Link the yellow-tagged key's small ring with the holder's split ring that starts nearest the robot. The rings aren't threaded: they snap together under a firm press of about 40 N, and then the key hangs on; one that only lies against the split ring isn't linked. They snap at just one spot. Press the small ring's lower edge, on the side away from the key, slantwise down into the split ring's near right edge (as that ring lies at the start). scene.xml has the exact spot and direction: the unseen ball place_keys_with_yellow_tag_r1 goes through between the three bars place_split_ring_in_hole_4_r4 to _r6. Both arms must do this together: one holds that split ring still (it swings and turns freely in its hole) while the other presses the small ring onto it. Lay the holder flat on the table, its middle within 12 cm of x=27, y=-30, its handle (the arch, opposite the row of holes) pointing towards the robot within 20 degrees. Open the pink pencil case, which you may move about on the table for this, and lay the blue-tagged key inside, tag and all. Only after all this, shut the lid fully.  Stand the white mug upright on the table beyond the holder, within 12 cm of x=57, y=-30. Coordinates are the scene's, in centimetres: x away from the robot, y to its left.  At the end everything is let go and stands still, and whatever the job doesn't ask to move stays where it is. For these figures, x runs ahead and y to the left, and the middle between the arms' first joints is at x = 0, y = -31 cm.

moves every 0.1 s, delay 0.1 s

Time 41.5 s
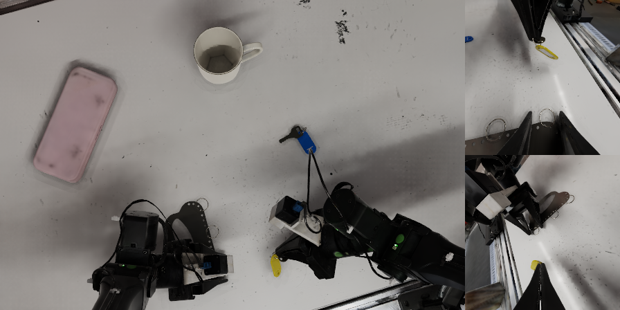C581 R518785251423561483522551583002 L495798244580560503509493401039

L505491505503501496500
L504493504503501497500
L502495503502500498500
L501496503
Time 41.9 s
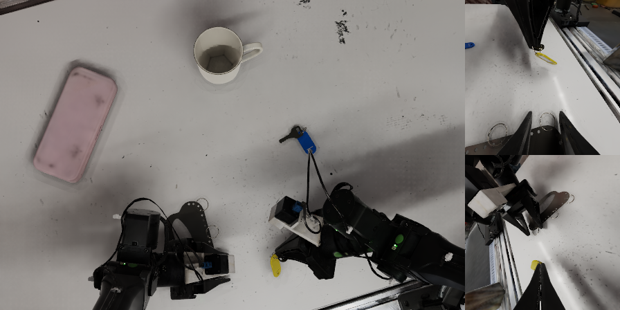C581 R518785251423561483522550584002 L496797244582558502507494400039

L500497503
L500498503
L500498503
L499498502
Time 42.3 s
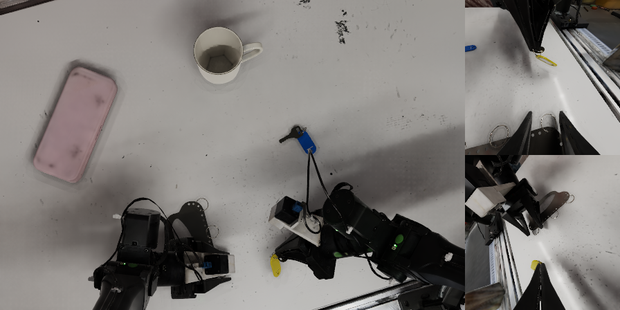C581 R518785251423561483522550584002 L497796245582557503507495400039

L499498501
hold
hold
hold
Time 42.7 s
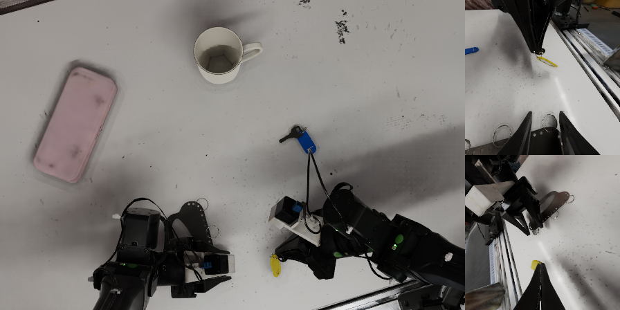C581 R518785251423561483522550584002 L497795245582557503507496400039

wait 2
L499503496500498500500
L499505493500495500500
L498508492500495500500
L498511494500496500500
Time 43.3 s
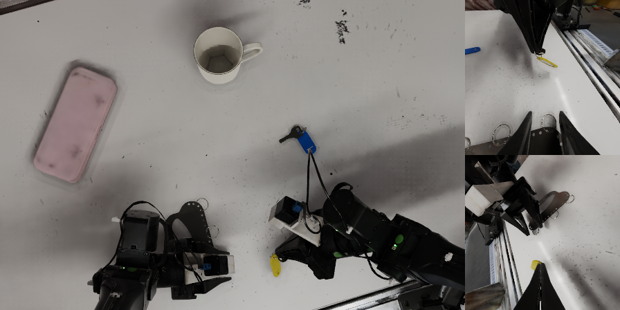C581 R518785251423561483522550584002 L497796244583556505509496400039

L499511500
L498512499
L497516496
L497516493
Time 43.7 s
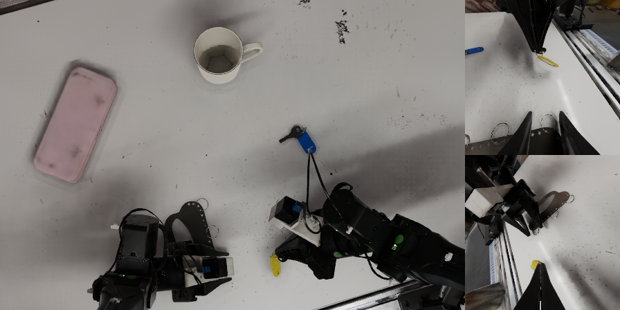C581 R518785251423561483522550584002 L497796245583555508511498401039

L498514493
L498510494
L498509495
L498509494
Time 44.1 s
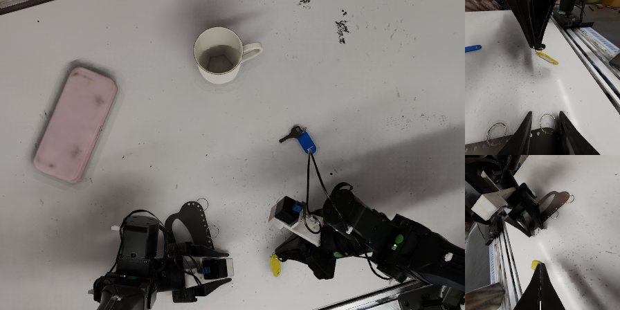C581 R518785251423561483522550584002 L497798245583555508511498401039

L498510493497500502500
L498508494
L498506496
L498506496
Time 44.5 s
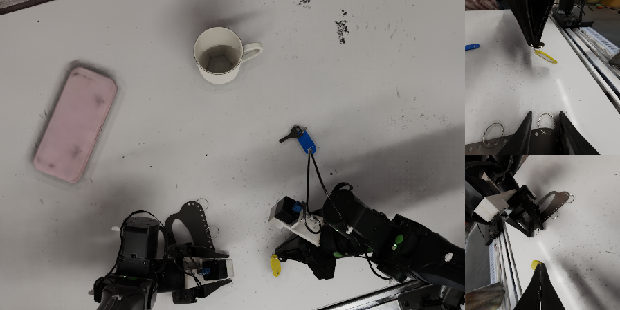C581 R518785251423561483522550584002 L497798244583555508511498401039

L498506496
L497506496
L497506496498499502500
L497506496498499502491
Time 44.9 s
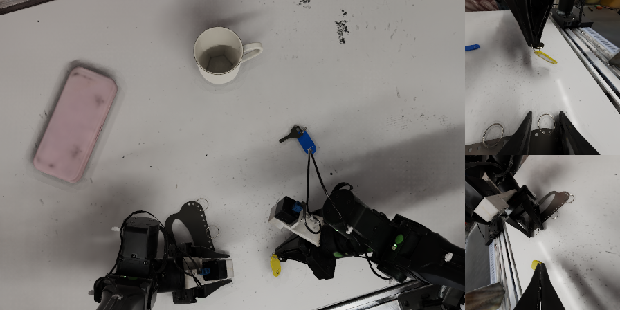C581 R518785251423561483522550584002 L497798244583554508511498401039

L497507496498499502491
L497507496497499503494
L498507495496499503500
L498506495496499503500
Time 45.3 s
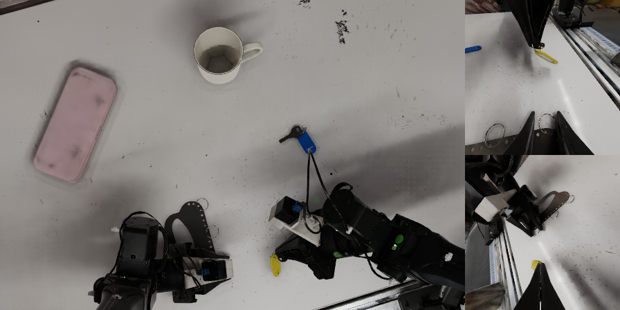C581 R518785251423561483522550584002 L497799244584554509511500401031

L498506495497500503500
L497506495497499503500
L497506496497499503500
L498506496497499503500
L498506496497499503500
L498506496497500503500
L497506495497499503500
L497506495497499503469
L498506496497499503469
L498506495496500503476
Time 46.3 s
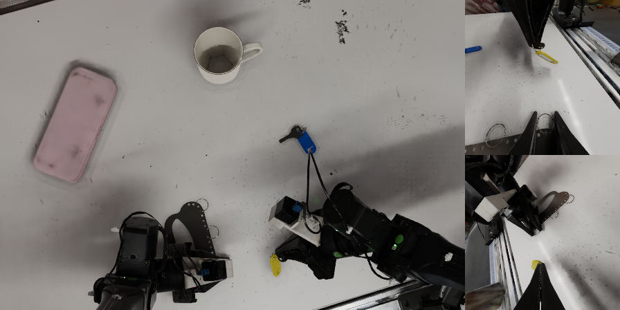C581 R518785251423561483522550584002 L497799244584554509511500401025

L498506495497500503476
L497506496497499503476
L497506496496499503490
L498506496496499503490
L498506495496499503490
L498506495497499503490
L497506496497499503490
L497506496497499503490
L497506496497499503490
L498506496497499503490
R491506500500493501499 L498506496497499503490
R483511500500486501499 L498506496497499503490
R475512500500480502499 L497506496497499503490
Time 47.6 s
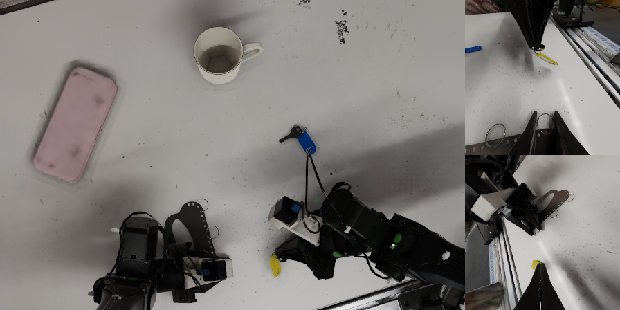C581 R517787251425563481521551583002 L497799244584554509511500401025

R473505498502478505499 L497506496497499503490
R481500498502482506499 L497506496497499503490
R489502494501488504499 L498506496497499503490
R493504491500492502499 L498506496497499503490
